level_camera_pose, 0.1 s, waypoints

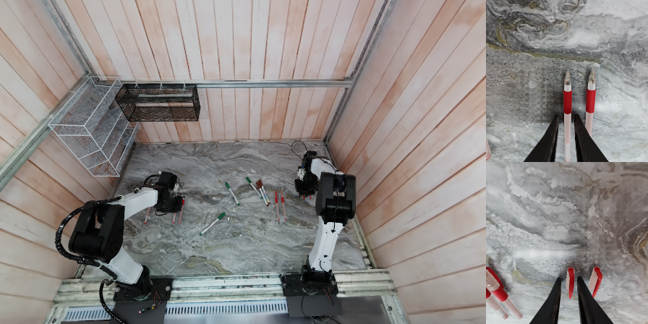R 289 875 503, 0 100 -2, 100 0 3, 24. L -314 875 434, -1 97 24, 100 1 2, 23. Camera 889, 0 78 63, 100 0 0
R572719376500600498600500503024 L422719358499597524600501502023

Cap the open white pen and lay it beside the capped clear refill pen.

R573719377500600500600500503024 L422719359500597525600500501024
